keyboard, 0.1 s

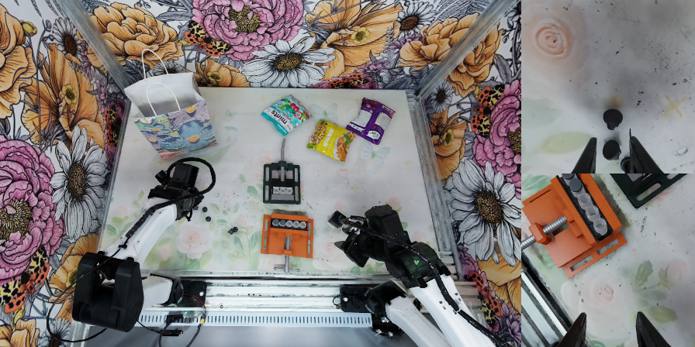R 239 780 97, -36 89 27, 61 0 80, 42. L -227 870 226, -12 97 23, 72 -8 69, 27. Camera 912, 1 94 35, 100 -1 0

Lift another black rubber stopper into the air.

R> x1 L> f3 k1
